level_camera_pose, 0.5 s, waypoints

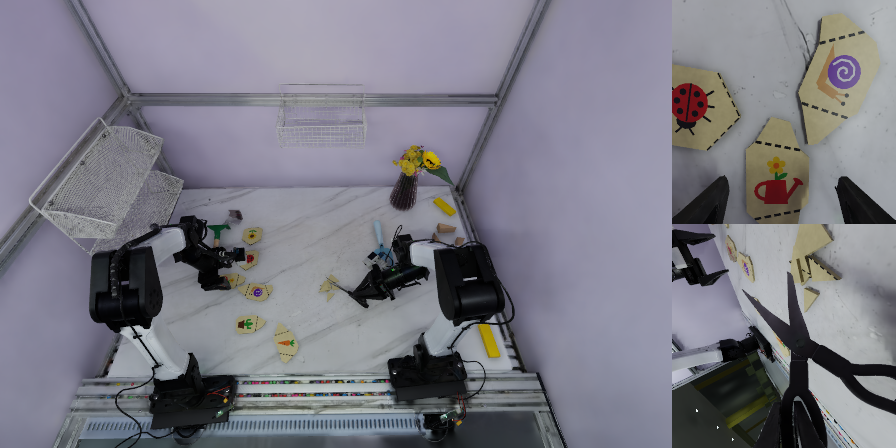R 68 815 388, -86 46 -22, 50 85 -16, 8. L -336 861 468, 37 93 4, 18 -3 -98, 76. Camera 904, 0 79 62, 100 0 0
R517704347414546478550585484008 L416715367537593504518497402076

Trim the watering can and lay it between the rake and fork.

R517703347414546478550585484000 L414718368537593505518498402076
